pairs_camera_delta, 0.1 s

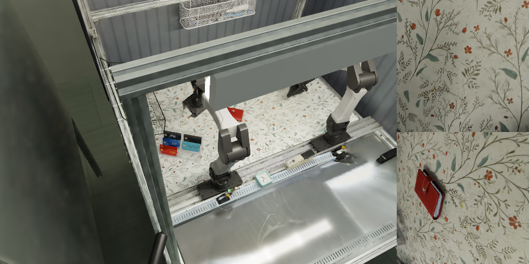R 461 -185 1456, -77 46 44, 62 38 69, 0. L -48 -88 1274, -19 15 97, 63 77 1, 37. Camera 1173, 0 -60 -80

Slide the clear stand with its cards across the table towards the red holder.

R: position x=-3 y=+7 z=-3 rotation rx=-2.9 ry=-2.5 rz=+1.8 | L: position x=+0 y=+27 z=+1 rotation rx=-9.5 ry=+1.5 rz=+13.7 grip=-5
